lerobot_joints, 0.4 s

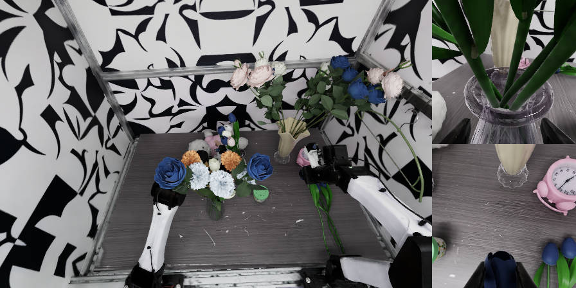R joints -1 75 53 -33 -8 -6, 341 -289 158, 58 11 -81, 14 -99 -3, 24. L joints -20 143 80 66 54 -3, 473 -29 96, 24 -97 -1, -97 -24 2, 66. Camera -75 68 824, 67 0 -74, -4 -100 -3
{"right_j1.pos": -1.1, "right_j2.pos": 74.6, "right_j3.pos": 53.3, "right_j4.pos": -33.4, "right_j5.pos": -7.7, "right_j6.pos": -6.4, "right_grip.pos": 26, "left_j1.pos": -20.3, "left_j2.pos": 143.0, "left_j3.pos": 79.5, "left_j4.pos": 66.4, "left_j5.pos": 54.2, "left_j6.pos": -3.1, "left_grip.pos": 70}

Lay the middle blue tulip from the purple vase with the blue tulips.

{"right_j1.pos": -5.8, "right_j2.pos": 85.7, "right_j3.pos": 55.5, "right_j4.pos": -35.9, "right_j5.pos": -4.4, "right_j6.pos": -7.4, "right_grip.pos": 23, "left_j1.pos": -20.3, "left_j2.pos": 143.0, "left_j3.pos": 79.5, "left_j4.pos": 66.4, "left_j5.pos": 54.2, "left_j6.pos": -3.1, "left_grip.pos": 68}
